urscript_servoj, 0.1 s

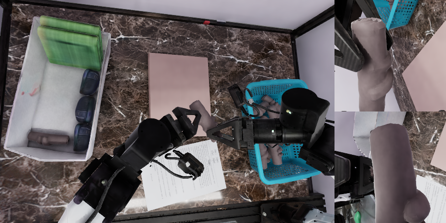R joints 42 104 94 -36 -39 45, 302 -18 245, 1 83 -56, 18 -55 -81, 40. L joints -41 89 68 -6 20 92, 326 49 236, 40 -79 -45, -35 33 -88, 80. Camera 289 202 702, 13 -22 -97, -2 -98 22
servoj([0.7352, 1.8073, 1.6349, -0.6370, -0.6842, 0.7839]) # right
rq_move(148) # right
servoj([-0.7097, 1.5598, 1.1888, -0.1052, 0.3438, 1.6056]) # left
rq_move(43) # left

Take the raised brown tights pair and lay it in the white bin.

servoj([0.7350, 1.8079, 1.6334, -0.6455, -0.6836, 0.7815]) # right
rq_move(255) # right
servoj([-0.7380, 1.6230, 1.2394, -0.0334, 0.2968, 1.6022]) # left
rq_move(42) # left
